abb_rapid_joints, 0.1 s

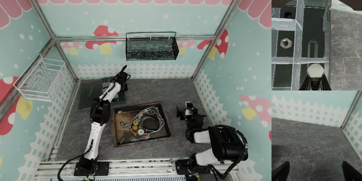R joints -4 89 12 65 -3 -9, 366 -318 112, 98 0 -21, 3 -99 15, 92. L joints -18 144 129 -48 -11 -24, 575 158 58, 48 6 -88, 16 -99 3, 14. Camera -86 55 886, 62 -2 -79, -1 -100 1
T_ROB_R: MoveAbsJ [-4.0,88.7,12.1,65.1,-3.4,-8.7], vmax, fine, tool0;
T_ROB_R: g_MoveTo 92.0;
T_ROB_L: MoveAbsJ [-17.9,144.2,129.3,-47.7,-10.9,-23.9], vmax, fine, tool0;
T_ROB_L: g_MoveTo 14.3;

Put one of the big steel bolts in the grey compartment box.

T_ROB_L: MoveAbsJ [-17.9,147.4,130.6,-48.5,-11.7,-24.0], vmax, fine, tool0;
T_ROB_L: g_MoveTo 0.0;
